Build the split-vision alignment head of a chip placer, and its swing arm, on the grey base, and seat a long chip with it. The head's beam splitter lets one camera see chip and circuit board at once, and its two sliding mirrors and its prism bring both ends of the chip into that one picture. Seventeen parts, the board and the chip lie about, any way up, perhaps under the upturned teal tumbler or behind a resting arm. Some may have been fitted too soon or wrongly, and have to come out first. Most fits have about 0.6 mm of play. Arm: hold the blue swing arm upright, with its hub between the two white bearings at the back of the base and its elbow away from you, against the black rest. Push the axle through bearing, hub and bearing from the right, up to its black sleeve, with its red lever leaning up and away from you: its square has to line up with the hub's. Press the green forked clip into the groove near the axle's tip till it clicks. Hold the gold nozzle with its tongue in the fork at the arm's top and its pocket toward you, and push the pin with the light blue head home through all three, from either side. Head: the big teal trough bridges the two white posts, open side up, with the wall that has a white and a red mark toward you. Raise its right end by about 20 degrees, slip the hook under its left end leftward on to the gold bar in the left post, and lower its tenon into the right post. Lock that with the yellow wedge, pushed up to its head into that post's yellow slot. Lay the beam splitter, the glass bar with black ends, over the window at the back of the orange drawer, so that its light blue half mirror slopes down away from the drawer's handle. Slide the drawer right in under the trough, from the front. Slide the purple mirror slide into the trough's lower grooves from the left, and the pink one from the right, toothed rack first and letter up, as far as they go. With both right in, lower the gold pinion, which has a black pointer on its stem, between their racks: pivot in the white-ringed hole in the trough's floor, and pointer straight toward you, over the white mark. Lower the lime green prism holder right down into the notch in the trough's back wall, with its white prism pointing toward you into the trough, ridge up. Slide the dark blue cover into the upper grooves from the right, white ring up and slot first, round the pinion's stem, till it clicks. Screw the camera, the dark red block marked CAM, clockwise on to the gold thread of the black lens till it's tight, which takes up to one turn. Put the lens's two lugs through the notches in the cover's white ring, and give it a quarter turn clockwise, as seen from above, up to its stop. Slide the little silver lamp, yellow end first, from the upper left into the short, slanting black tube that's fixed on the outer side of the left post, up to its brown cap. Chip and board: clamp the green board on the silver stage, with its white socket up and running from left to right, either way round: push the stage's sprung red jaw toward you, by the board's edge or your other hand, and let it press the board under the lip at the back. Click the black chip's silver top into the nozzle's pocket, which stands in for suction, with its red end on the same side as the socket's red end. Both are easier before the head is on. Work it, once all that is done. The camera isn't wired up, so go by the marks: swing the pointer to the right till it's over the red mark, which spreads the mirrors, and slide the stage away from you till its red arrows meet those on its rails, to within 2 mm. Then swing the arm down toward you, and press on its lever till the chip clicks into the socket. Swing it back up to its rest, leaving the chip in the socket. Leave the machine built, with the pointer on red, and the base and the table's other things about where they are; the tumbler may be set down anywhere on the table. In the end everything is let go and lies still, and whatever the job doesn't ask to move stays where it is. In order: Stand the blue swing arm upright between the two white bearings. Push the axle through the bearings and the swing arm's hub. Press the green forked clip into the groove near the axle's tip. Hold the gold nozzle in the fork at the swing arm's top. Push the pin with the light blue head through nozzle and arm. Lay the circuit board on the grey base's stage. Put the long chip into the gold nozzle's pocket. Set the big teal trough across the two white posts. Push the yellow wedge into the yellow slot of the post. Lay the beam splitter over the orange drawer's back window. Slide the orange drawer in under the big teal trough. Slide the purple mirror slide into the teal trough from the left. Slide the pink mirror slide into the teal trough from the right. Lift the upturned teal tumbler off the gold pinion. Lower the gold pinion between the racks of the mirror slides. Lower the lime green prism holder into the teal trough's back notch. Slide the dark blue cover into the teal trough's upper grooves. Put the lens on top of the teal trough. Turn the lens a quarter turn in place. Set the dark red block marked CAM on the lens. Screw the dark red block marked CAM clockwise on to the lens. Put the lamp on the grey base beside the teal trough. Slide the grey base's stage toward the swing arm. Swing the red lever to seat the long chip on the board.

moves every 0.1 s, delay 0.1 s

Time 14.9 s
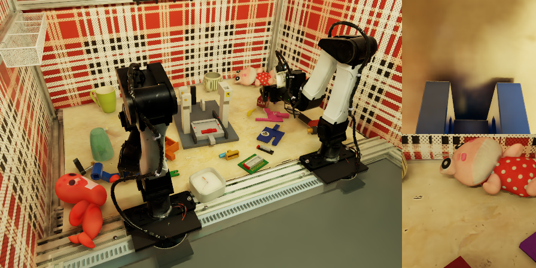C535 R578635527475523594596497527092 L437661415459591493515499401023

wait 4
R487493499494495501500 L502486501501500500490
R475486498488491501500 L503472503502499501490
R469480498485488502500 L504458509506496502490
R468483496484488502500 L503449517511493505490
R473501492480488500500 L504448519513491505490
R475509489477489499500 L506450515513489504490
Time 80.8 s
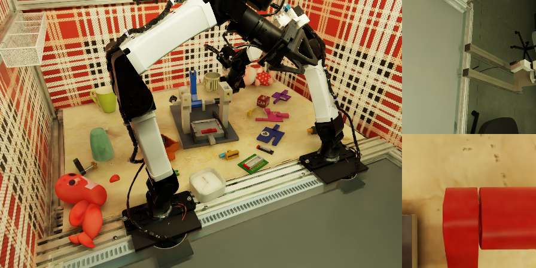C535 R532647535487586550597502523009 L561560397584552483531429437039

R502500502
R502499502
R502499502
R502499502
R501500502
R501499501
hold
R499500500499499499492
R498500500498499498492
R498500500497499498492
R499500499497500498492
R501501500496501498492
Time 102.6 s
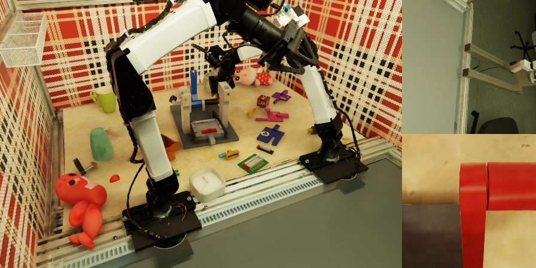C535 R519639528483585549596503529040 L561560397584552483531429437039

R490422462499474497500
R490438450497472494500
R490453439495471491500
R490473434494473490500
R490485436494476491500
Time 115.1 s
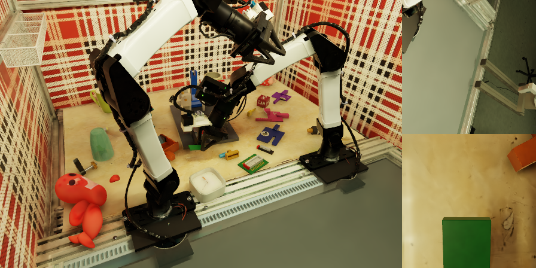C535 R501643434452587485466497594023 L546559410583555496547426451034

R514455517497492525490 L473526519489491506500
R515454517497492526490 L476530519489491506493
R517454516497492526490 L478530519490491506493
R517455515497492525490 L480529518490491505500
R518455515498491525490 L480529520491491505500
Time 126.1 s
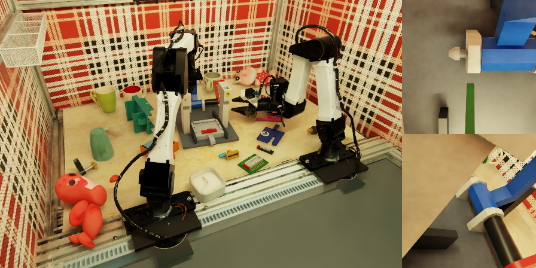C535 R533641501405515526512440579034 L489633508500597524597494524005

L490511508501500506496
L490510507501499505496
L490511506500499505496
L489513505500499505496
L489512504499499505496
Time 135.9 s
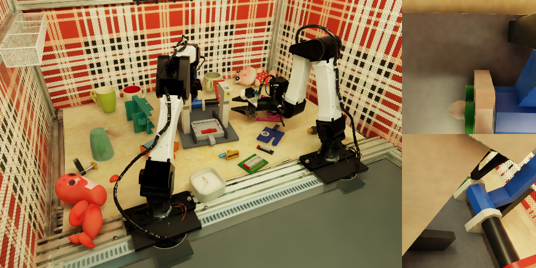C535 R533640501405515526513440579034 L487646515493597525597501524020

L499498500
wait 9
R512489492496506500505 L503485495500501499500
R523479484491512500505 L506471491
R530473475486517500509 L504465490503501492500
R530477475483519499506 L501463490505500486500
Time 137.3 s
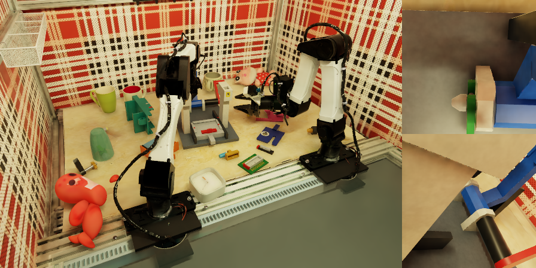C535 R537634497406514531518441579040 L487643514493597524597501525020

R524496483481517497500 L502470490505500484500
R519513480478518494506 L502468495507500481500
R515525474475519492506 L503469498509501479500
R513527474477517492500 L506475498508502481500
R511526476479520493505 L508472498508502479500
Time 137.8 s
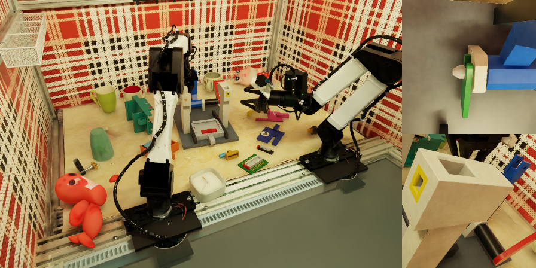C535 R541622483410514542531452582050 L486635510509596527595484526020

R509532477478523492505 L510468499510502478500
R508533479480521491500 L510471499509502480500
R509528482482524493506 L508469497509502479500
R508524486483528494506 L509466498510502477500
R504515486486525496500 L509470497509502479500
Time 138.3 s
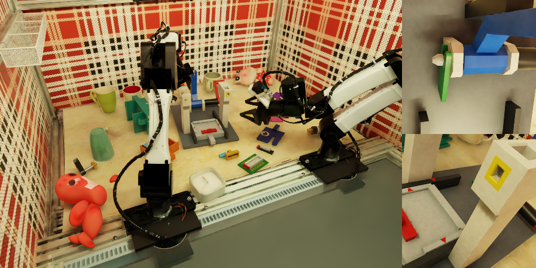C535 R539629466419530550541468586060 L487627509531589533588460525020

R503507486488527499506 L508468497510502478506
R504508486487529499506 L509465497511503477506
R503506485489525500500 L509467497510503479500
R503507483489525501505 L507465497511503478500
R504509481489526501505 L507463496511503477500
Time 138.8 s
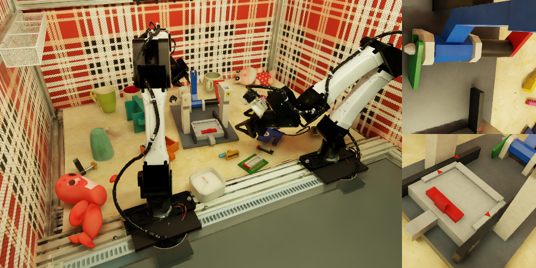C535 R536631455430541558555478581066 L487621507548579538578441523025

R504510482491523500500 L507467495510503479500
R505511480490523500500 L501468497511503478506
R507514480490525500500 L497470497512503477506
R507513482492522499500 L496474497511503479500
R509519482492521498500 L494481499511503479500
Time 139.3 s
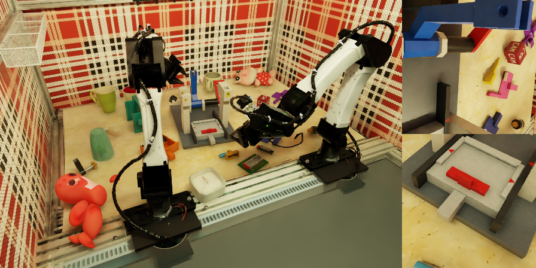C535 R531635439444552565572492569070 L484616506565562544559422521031

R512523484492522498500 L495486502513504477500
R511522486494519498500 L497489501512505480500
R511528487493519498500 L495491502513504480500
R514530493493518497500 L496490504513504480500
R513532493493517496500 L496496503512504481500
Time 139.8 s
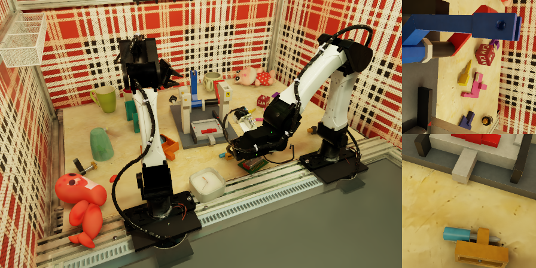C535 R530642432456559568584500555070 L480617507575545548543411517031

R512525496495513496500 L497494502510505485500
R511515500498509497500 L496497503511505484500
R510507503500505497500 L495502503510505483500
R509505505502503496500 L494509501508504482500
R508504505503502495500 L494508500507504485500
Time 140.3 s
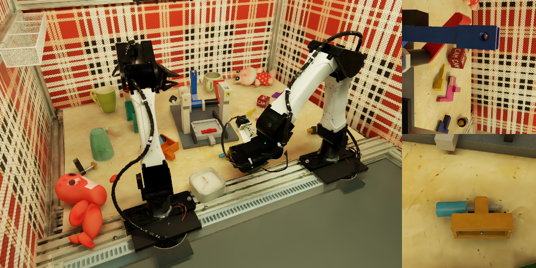C535 R531648429464565567590505544070 L478618509582525551523403509031

R508503505504501495500 L494501499508505487500
R508503505504501495500 L494494498509505488500
R506503505504501495500 L493494497509505488500
R504502504503500497500 L493498495508505488500
R502501503 L494500494507505489500
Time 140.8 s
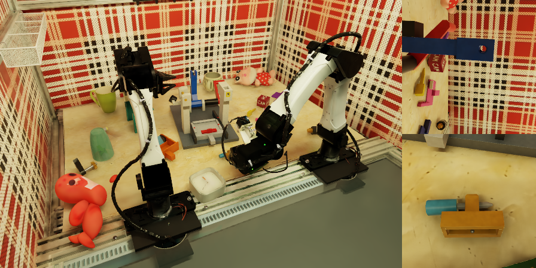C535 R533649429467565568590501543070 L475619511585511552509401506031

R501499502 L497498493507504492500
L500495491506504496500
L501494491506504499500
L501497491505504500500
L501501492503503501500
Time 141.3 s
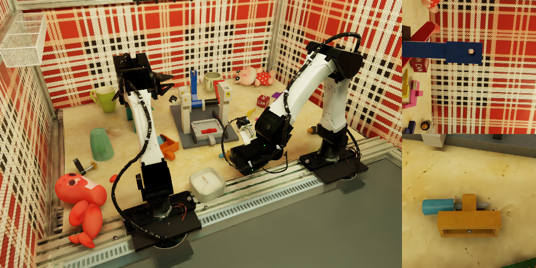C535 R533649430467565569590500543070 L473618512586501551500400502031

L501504492502503501500
L500506494
L500504495
L500502498
R499498500 L500502499
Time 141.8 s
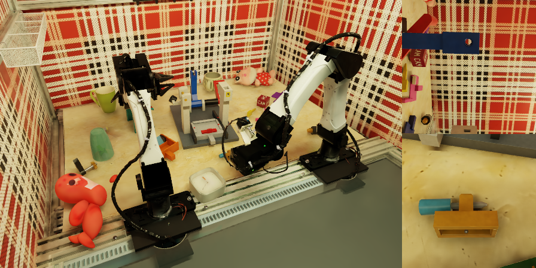C535 R534650430468565569590499543070 L473618509587500549500400500031

R499498500
hold
hold
hold
R499499499
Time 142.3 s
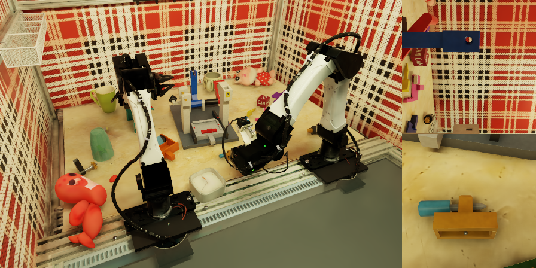C535 R534649430467564569590499543070 L473618509587500549501400499031

R498499500500501500511
R497499501500501499511
R497498501500501499507
R498499501
R498499500
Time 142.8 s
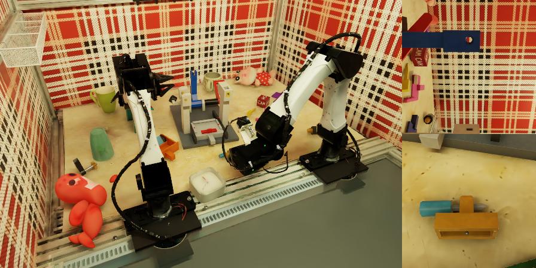C535 R534649430467564569590500543081 L473618509587500549501400499031

R498499500
R498499500
hold
hold
R501502501
R501502501
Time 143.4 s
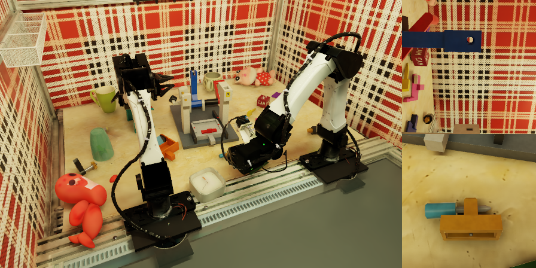C535 R533648430467564569590500543081 L473619509587500549501400499031

R501503500
R500503500
R501503500
R500502500
hold
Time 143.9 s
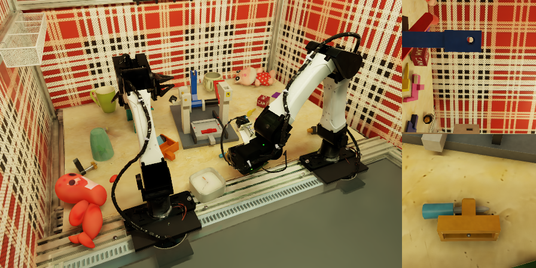C535 R533649430468564570590499543081 L473619509587500549501400499031

hold
R498505505
R495509510498500500500
R493514514
R493518515
R494514508
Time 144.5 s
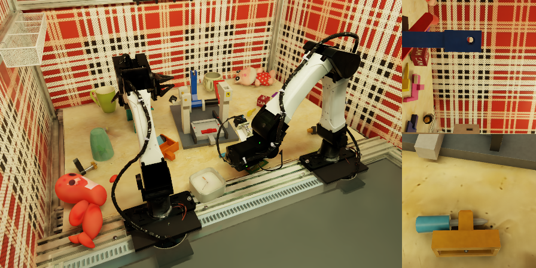C535 R532651434469564570591498541081 L473619509587500549501400499031

R493514505
R494513505
R496514507
R497513505
R497511503
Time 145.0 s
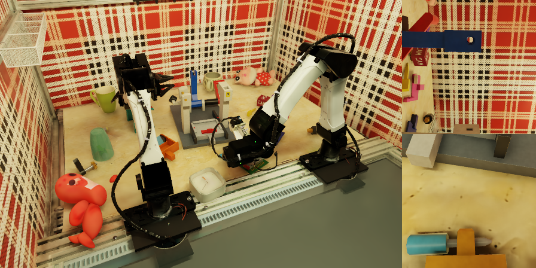C535 R530654438469564570591498542081 L473619509587500549501400499031

R497511502
R497511504
R498512505
R498511503
R499508501
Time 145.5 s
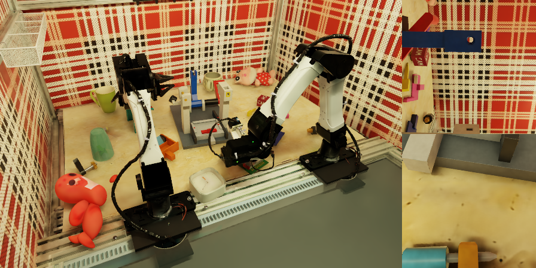C535 R528657441469564570591498542081 L473619509587500549501400500031

R500506499
R501506499
R502506499
R502505499
R501504499
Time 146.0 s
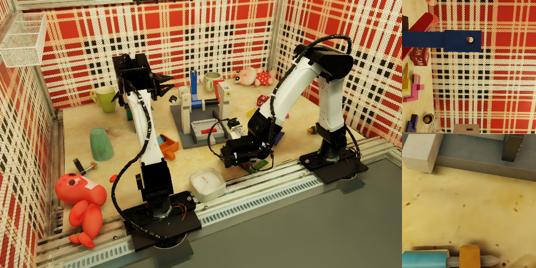C535 R528658441468565569590499543081 L473619509587500549501400500031

R500502499
hold
hold
hold
hold
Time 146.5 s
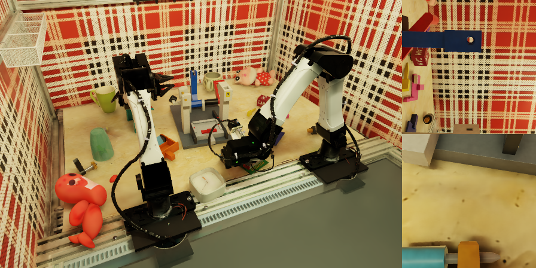C535 R528659440468566568590500543081 L473619509587500549501400500031

R500499500500500500460
R500499500500500500460
R500499500500500500460
R500499500500500500460
R500499500500500500460
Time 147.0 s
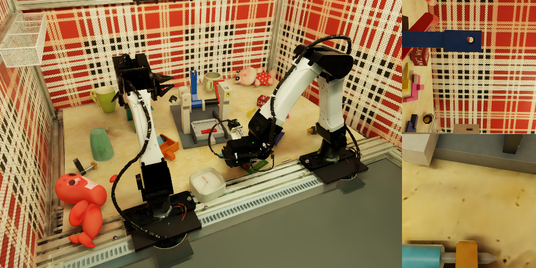C535 R528659440468566568590500543049 L473619509587500549501400500031

R500499500500500500460
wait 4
R499484503
R498469505501501500490
R494449513502502501490
R488433519502503503490
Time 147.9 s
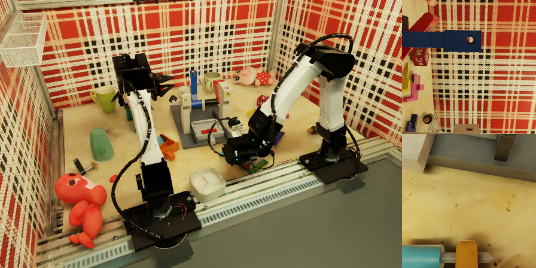C535 R529655442470566569591498542049 L473619509587500549501400500031

R487427526504503503490
R489427531506503501490
R491429532507502500490
R491429533508502499490
R490430538508502500490
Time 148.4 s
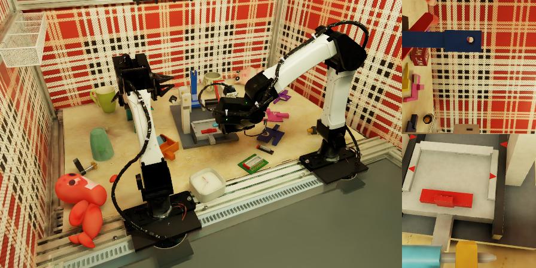C535 R523631451470565570593502537049 L473619509587500549501400500031

R488432542508502500490
R488446543508502500490
R487457542508501500490
R485467539507501501490
R486475527506500502490
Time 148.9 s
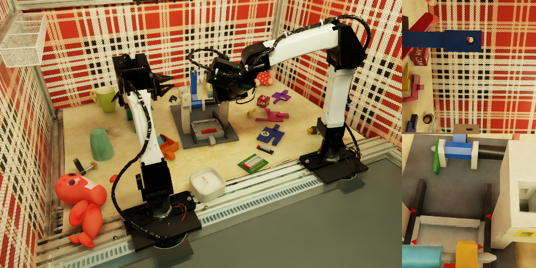C535 R519612468475561575595499532049 L473619509587500549501400500031

R481481528505500504490
R477488531505500503490
R473491538504500504490
R476491531503500505490
R474492529503499506490
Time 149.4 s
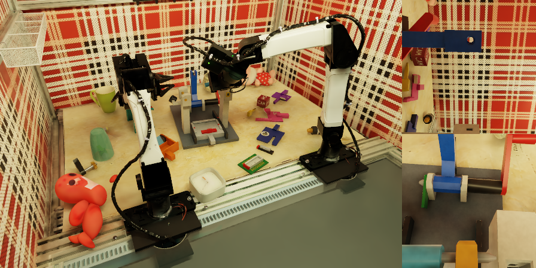C535 R516609482479558578595495529049 L473619509587500549501400500031

R471492530503499507490
R467494536503500507490
R473494530503500507490
R473495530503499507490
R472495531503499508490
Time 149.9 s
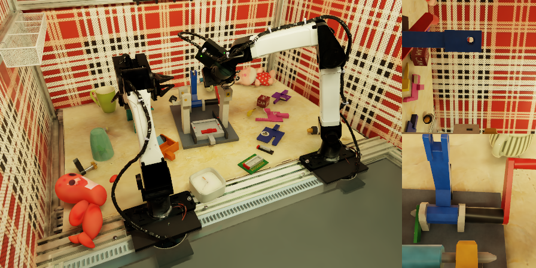C535 R511610495481557580596494527049 L473619509587500549501400500031

R468497538503500508490
R473497531503500508490
R473498528503499508490
R473498523503499508490
R471497524504499508490
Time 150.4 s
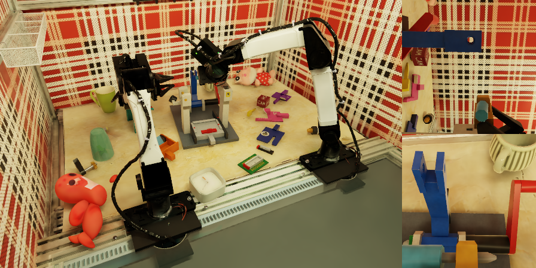C535 R507614507482555581597494525049 L473619509587500549501400500031

R474498523504499508490
R478497520503500508490
R479496514503499508490
R479497510502499508490
R480499506502499507490
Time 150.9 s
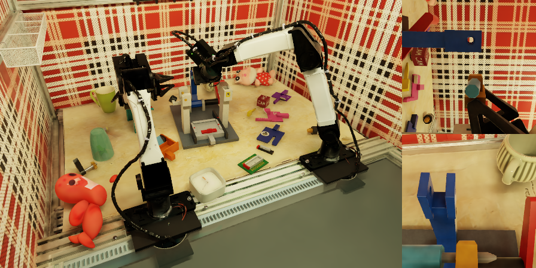C535 R502617514482554582597495525049 L473619509587500549501400500031

R481499506502499507490
R481498506502499507490
R482498506502499508490
R483497506502499508490
R485497506502499507490
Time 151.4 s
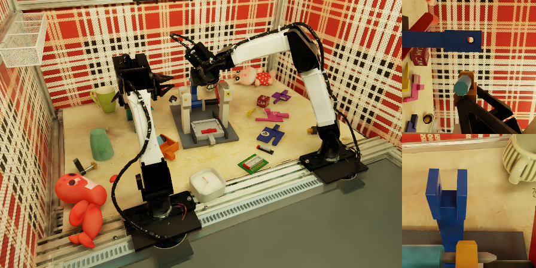C535 R500619514481554582597495525049 L473619509587500549501400500031

R487496505502500506490
R487495504502500506490
R487494503502500506490
R487493503502500506490
R489493503502500506490
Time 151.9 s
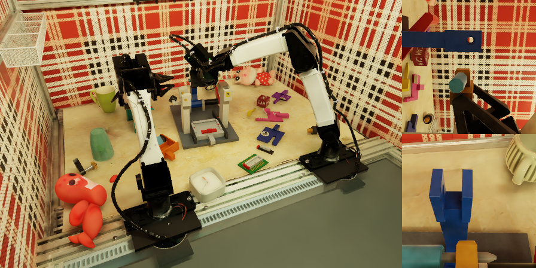C535 R499620515481553582597496525049 L473619509587500549501400500031

R492493502501500505490
R496496500501500503490
R497498500
hold
hold
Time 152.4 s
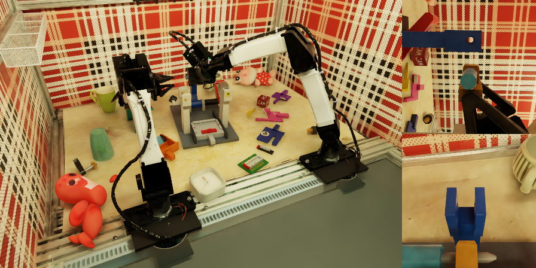C535 R497618516478551583597500525049 L473619509587500549501400500031

hold
hold
hold
L502503505499501495500
L504505510497502491500
L510504513498502492500
